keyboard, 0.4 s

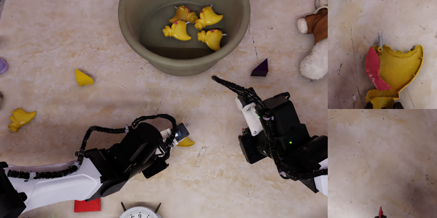R 163 781 264, -25 85 47, 90 3 43, 3. L -36 817 255, 42 75 51, 51 27 -82, 22. Camera 850, -4 92 39, 100 4 0

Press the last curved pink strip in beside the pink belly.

R> a79 r25 s14 i7 q7 j10 x3 L> x5
